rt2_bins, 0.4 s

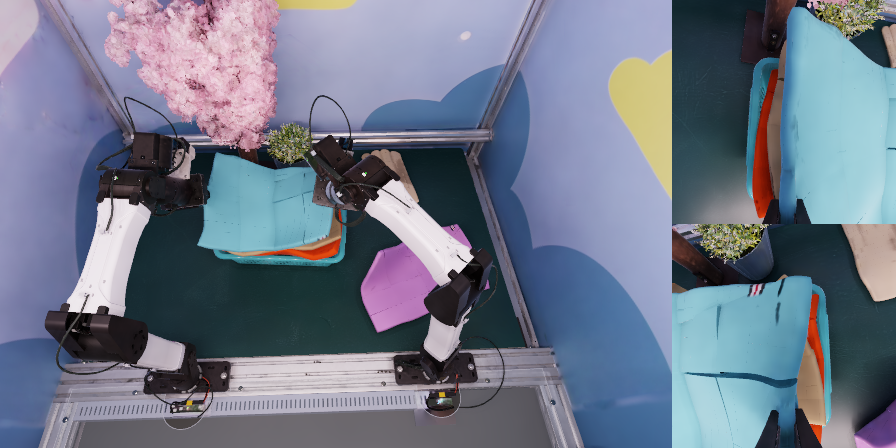R 336 -58 293, 56 14 -82, -8 -97 -22, 10. L 345 241 290, 53 -23 -81, -4 -97 25, 9. Camera -189 -40 984, 54 -3 -84, -4 -100 1

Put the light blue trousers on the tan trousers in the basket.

0 142 116 66 128 131 129 255 141 120 68 129 129 127 255
